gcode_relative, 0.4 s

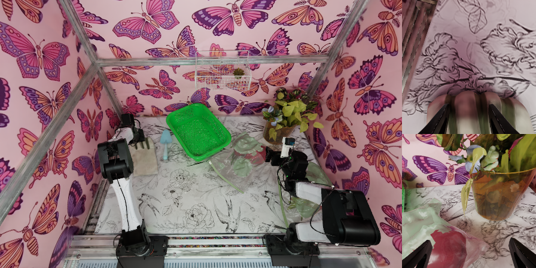R 387 -310 138, 95 4 -31, 1 -100 -8, 91. L 549 439 29, 49 14 -86, 28 -96 0, 47. Camera -121 50 891, 63 1 -78, -1 -100 -2

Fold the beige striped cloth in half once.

T2 G91 G1 X-0.4 Y0.2 Z-5.5 A0.0 B0.0 C0.0 S46.6
